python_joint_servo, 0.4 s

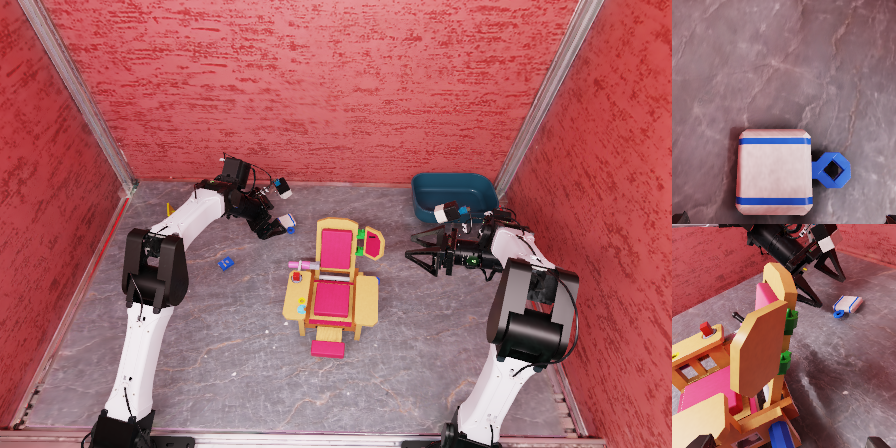R joints -16 112 80 -55 -79 -67, 393 -242 172, 28 94 -20, 88 -33 -34, 65. L joints -12 145 126 -41 28 42, 567 99 49, 33 -55 -77, -87 -48 -3, 86. Camera -117 -55 872, 63 -1 -78, 1 -100 2
right.servo_j([-0.275, 1.959, 1.395, -0.958, -1.384, -1.164])
right.gripper.move(0.065)
left.servo_j([-0.210, 2.534, 2.202, -0.716, 0.485, 0.729])
left.gripper.move(0.086)

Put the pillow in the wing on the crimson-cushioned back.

right.gripper.move(0.066)
left.servo_j([-0.210, 2.545, 2.230, -0.758, 0.501, 0.731])
